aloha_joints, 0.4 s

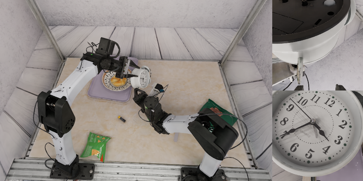R joints 48 104 45 47 19 69, 374 17 163, 87 45 -18, 5 -45 -89, 6. L joints -20 112 105 -43 47 -98, 416 21 264, 16 -84 -52, 80 -20 57, 34. Camera -96 -1 867, 55 3 -83, 4 -100 0
[-0.355, 1.947, 1.835, -0.751, 0.825, -1.714, 0.39, 0.833, 1.812, 0.785, 0.829, 0.338, 1.197, 0.06]

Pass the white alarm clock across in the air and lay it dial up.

[-0.269, 1.893, 1.865, -0.947, 0.803, -1.550, 0.68, 0.834, 1.806, 0.786, 0.887, 0.347, 1.185, 0.00]
